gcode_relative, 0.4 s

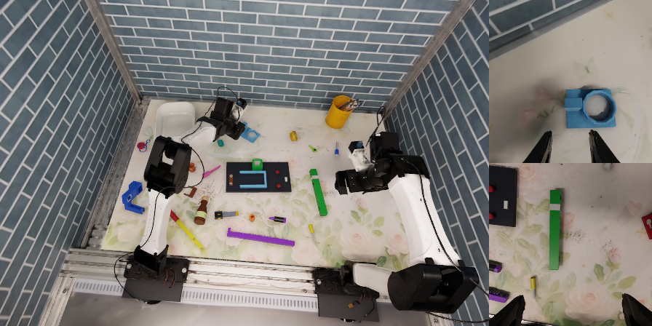R 268 -294 195, 28 6 -96, 21 -98 0, 92. L 558 87 73, 58 -38 -72, -54 -84 1, 38. Camera -107 35 911, 51 2 -86, 7 -100 2

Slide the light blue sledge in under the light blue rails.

T2 G91 G1 X-1.1 Y0.1 Z-0.5 A0.1 B0.0 C-0.1 S38.2
